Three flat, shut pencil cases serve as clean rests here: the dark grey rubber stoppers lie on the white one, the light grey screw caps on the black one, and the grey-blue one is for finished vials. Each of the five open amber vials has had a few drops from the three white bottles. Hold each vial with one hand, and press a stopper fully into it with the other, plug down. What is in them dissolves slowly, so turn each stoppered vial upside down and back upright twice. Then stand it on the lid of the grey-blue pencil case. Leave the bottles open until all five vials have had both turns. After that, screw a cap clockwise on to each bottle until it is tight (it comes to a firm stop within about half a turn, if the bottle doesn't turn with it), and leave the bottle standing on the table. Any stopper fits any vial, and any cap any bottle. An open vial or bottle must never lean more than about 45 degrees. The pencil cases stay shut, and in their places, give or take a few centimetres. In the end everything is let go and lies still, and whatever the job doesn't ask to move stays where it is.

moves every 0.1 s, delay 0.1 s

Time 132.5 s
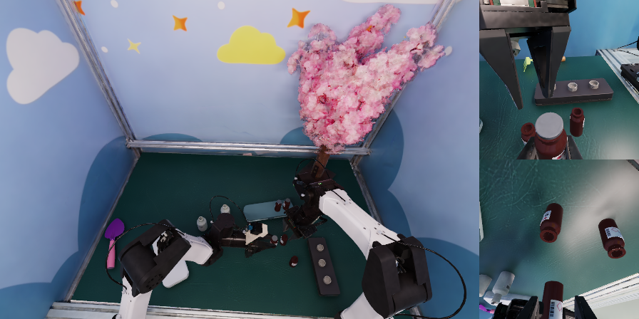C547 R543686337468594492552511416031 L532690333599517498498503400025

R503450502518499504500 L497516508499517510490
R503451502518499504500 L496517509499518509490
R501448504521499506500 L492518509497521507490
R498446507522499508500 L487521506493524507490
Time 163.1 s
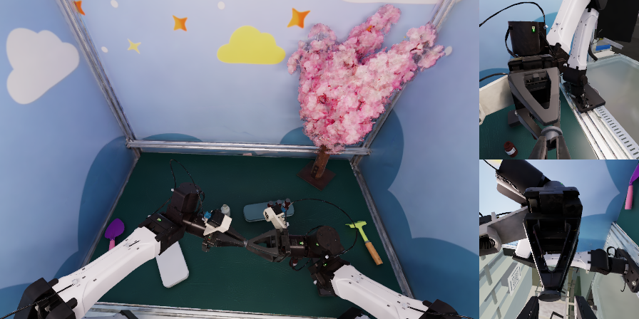C547 R506648313400490498490599511031 L505647313594517469467508406010

R498497498
R498497498
R499496497
R499496497
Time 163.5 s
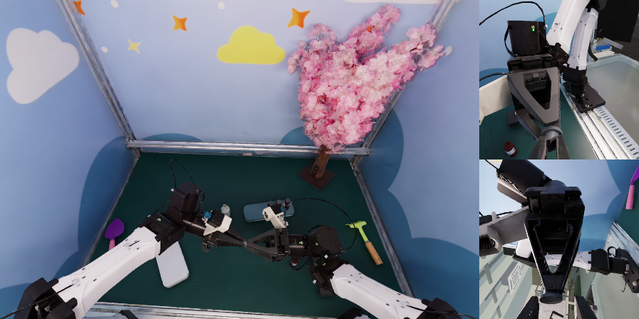C547 R505648313401490497490599512031 L505647313594517469467508406010

R499496497
R499497498
R499498499
R500500499
hold
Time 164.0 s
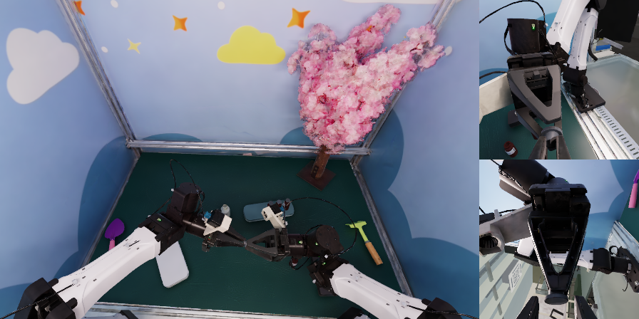C547 R505647312401490496489599512031 L505647313594517469467508406010

hold
hold
R500501500500500500468
R500501500500500500468
R500501500500500500484
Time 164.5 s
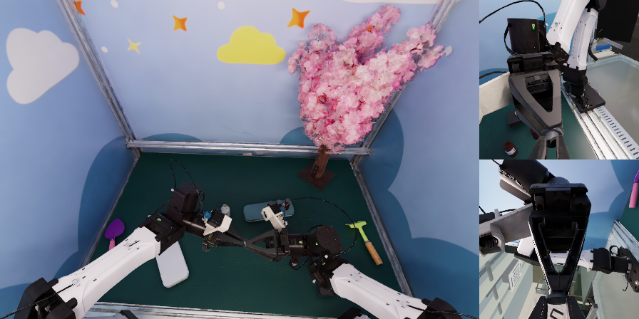C547 R505647312401490496489599512017 L505647313594516469467508406010

R500501500500500500484
R500501500500500500484
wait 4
L500501500500500500537
L500501500500500500537
L500500500500500500526
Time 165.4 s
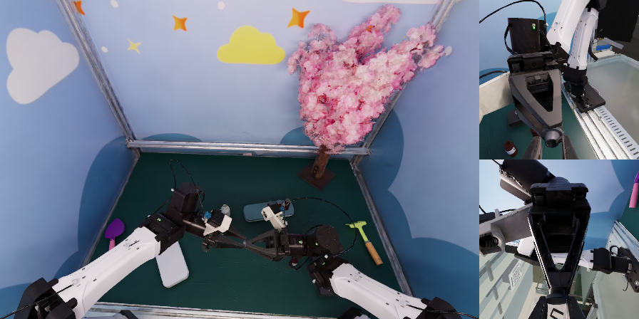C547 R505647312401489495489599512017 L505647313594517469468508406032

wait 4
R505503501498501499490
R510505501498502498490
R511508509495505497490 L486499504
R509508517492507495490 L472498509
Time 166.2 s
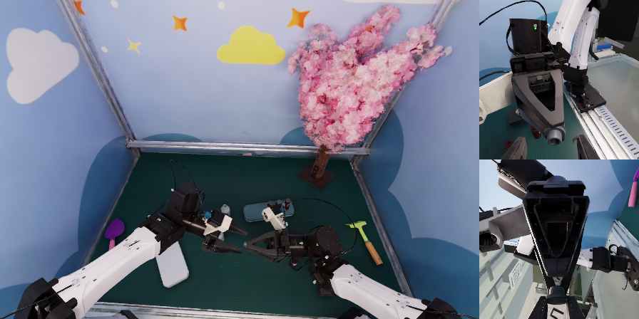C547 R506648312401490496490599512017 L505647313594517469468508406046

R505509520491507495490 L466496511
R503514528487510492490 L476508512500502501500
R502515537485514490490 L488523510499504503500
R502517541485516489490 L502535510498504505500
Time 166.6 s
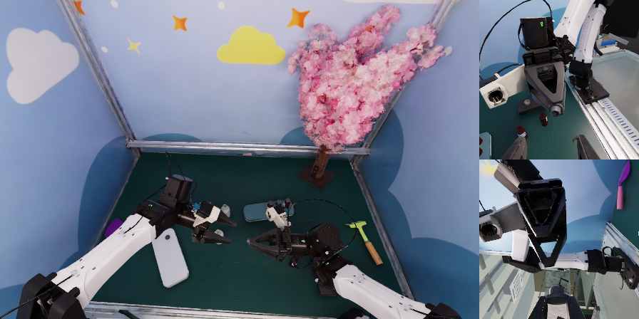C547 R508651316400495502495600502017 L497648320594519472470508405046

R503519539485516489490 L510537511500502505500
R505521535486514489490 L514534512502500504500
R507521532487514489490 L519534513504499504500
R508520530488513489490 L522539515503498504500
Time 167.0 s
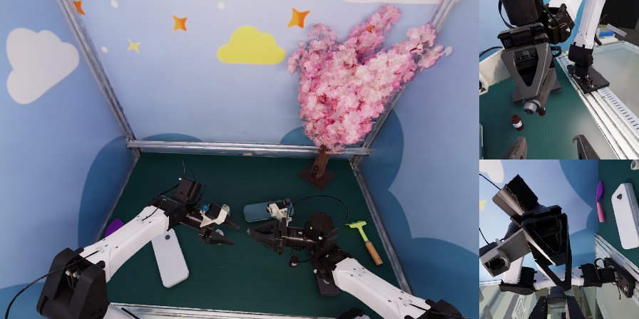C547 R508657326401506515504599487017 L500659323592524469467505406046

R509519528488513489490 L524541518502496504500
R507514521492510491490 L516528514502496503500
R509514519492510491490 L517525514502495502500
R510516519491510490490 L520526514502495501500
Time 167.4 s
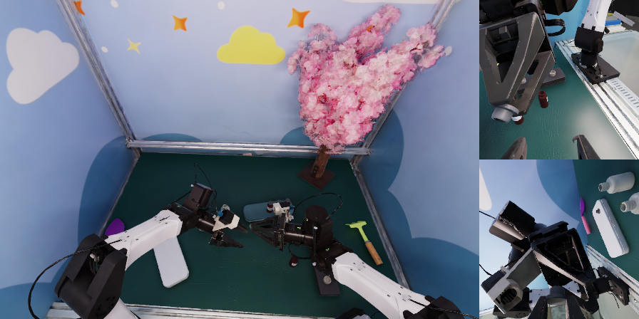C547 R510663332404517523512596475017 L506671326591529471469504405046

R512518522490511489490 L525535513501494502500
R514520521489511488490 L528540511500493501500
R516521518489510487490 L529538511501491500500
R517521516488510487490 L529533511502490498500
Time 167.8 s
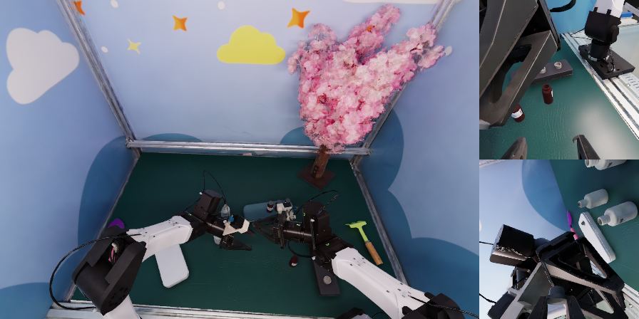C547 R513668337409529529518592464017 L514682327591531474472502404046

R519522513488510486490 L531529508502488495500
R521524511487510485490 L531526504501487492500
R520523508488509485490 L529521502501487490500
R524525506486509483490 L531514499500486487500
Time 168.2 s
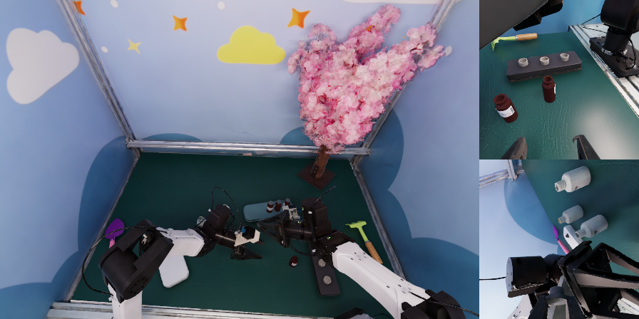C547 R518675340416543532525584452017 L522696325593530480480499402046

R528527503484509482490 L532508497500485484500
R533528499482509480490 L535504498501488485500
R535529494481508478490 L536501502501490487500
R536527488480507478490 L538497509503492490500
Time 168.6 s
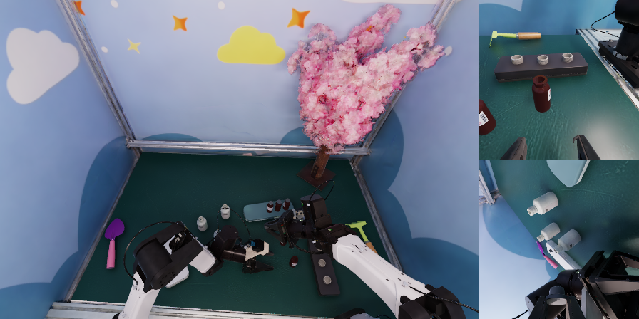C547 R524682341426560531533571438017 L532706320596523487488496401046

R538526483479506477490 L540496512504493491500
R540523477478505477490 L528496511504495494500
R541520473477504477490 L513497508502496496500
R542515468476503478490 L502497507501496497500
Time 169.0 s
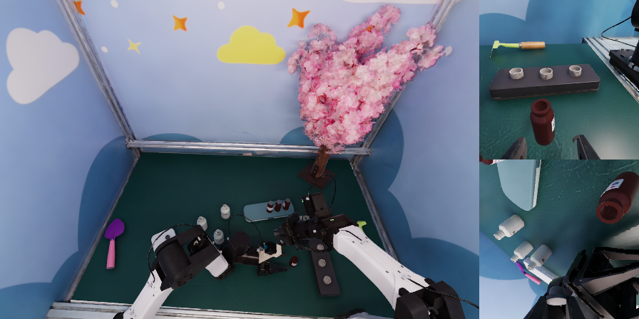C547 R533688337441578521541551425017 L543706320598518491491498400046

R541512466477502478490 L501496506501497497500
R532508471481501483490 L501496506502497498500
R528506471483500485490 L500497505502498498500
R526505473484500487490 L500498504
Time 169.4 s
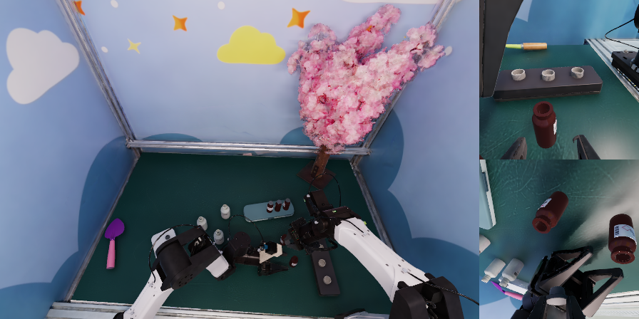C547 R542691330455589507546530417017 L544706321598517492493498400046

R525504474485501488490 L500499503
R521502479487501490490 L500499502
R515504483490501492490 L500499502
R511506487492500494490 L500498501
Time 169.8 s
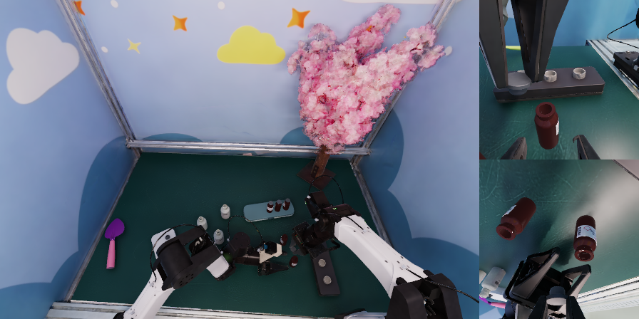C547 R546693325462593498548518414017 L544706322598516493493499400046

R508507489493500495490
R507509489493501495490
R507510488493501495490
R507511488494501496490
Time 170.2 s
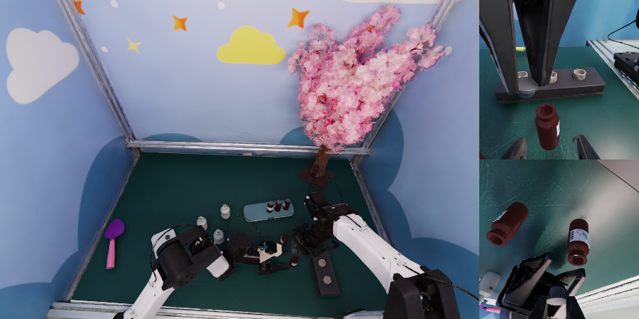C547 R547694325464593495549514414017 L544706322599516493493500400046

R506510488494501496490
R505507490495501497490
R505505492495501497490
R505504492495501497490
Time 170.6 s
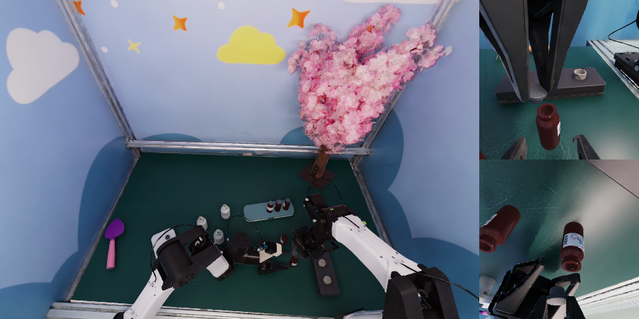C547 R548696324465594494549513414017 L544706322599516494494500400046

R505503491495501497490
R505502491495501497490
R505502491495501497490
R505502491495501497490
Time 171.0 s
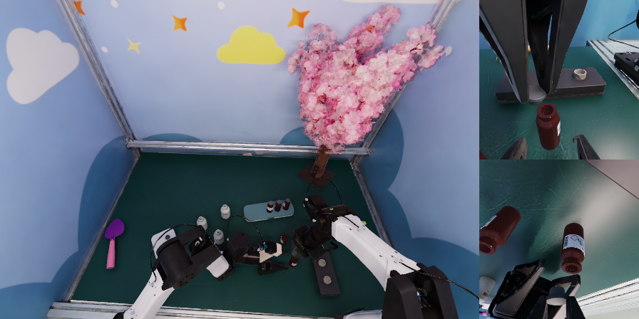C547 R548697324466594493549512414017 L544706322599516494494500400046

R504502492496501498490
R503501494497501498490
R501500496
R501500498
